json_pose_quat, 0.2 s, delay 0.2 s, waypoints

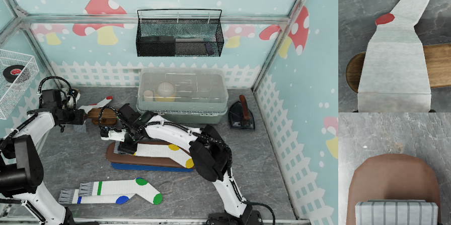R 300 126 105, 5 51 -86, 100 -9 1, 57. L 465 331 114, 59 -15 -80, -21 -98 3, 55. Camera -114 -30 871, 61 -6 -79, -7 -100 2
{"right": {"position": [0.300, 0.126, 0.105], "rotation": [0.179, -0.711, -0.650, -0.201], "gripper": 0.057}, "left": {"position": [0.465, 0.331, 0.114], "rotation": [0.047, 0.943, -0.094, 0.315], "gripper": 0.055}}

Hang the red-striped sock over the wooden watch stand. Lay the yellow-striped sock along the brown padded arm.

{"right": {"position": [0.298, 0.134, 0.085], "rotation": [0.168, -0.719, -0.649, -0.183], "gripper": 0.022}, "left": {"position": [0.471, 0.333, 0.102], "rotation": [0.038, 0.938, -0.102, 0.328], "gripper": 0.020}}
